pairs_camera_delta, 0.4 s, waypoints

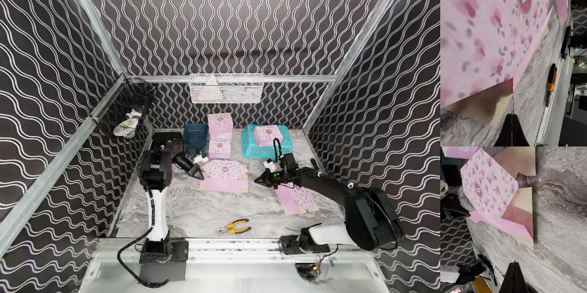R 190 180 770, -73 29 62, 64 59 48, 0. L -101 173 818, 71 67 23, 41 -12 -90, 2. Camera 799, 0 -63 -78

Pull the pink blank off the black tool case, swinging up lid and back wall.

R: position x=-1 y=+0 z=-1 rotation rx=-0.4 ry=-0.5 rz=+0.1 | L: position x=+1 y=+6 z=-2 rotation rx=-2.0 ry=-0.3 rz=+0.4 grip=-2
